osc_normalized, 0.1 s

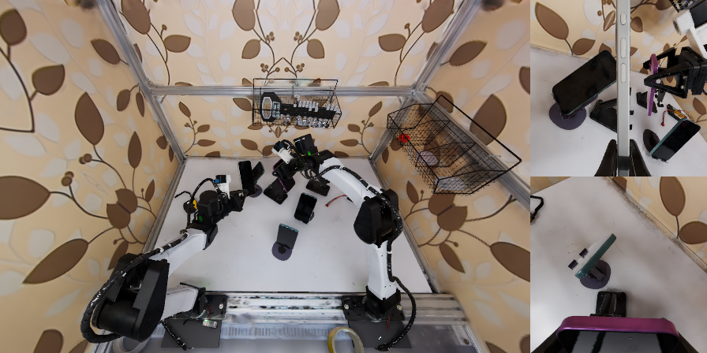R 497 6 182, 43 60 -68, 80 -60 -2, 70. L 368 153 181, 78 -58 -25, -37 -74 56, 8. Camera -58 64 798, 64 1 -77, 1 -100 0

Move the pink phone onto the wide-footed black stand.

[0.009, 0.031, -0.035, 0.010, -0.008, -0.004, -0.20, 0.000, 0.000, 0.000, 0.000, 0.000, 0.000, 1.00]
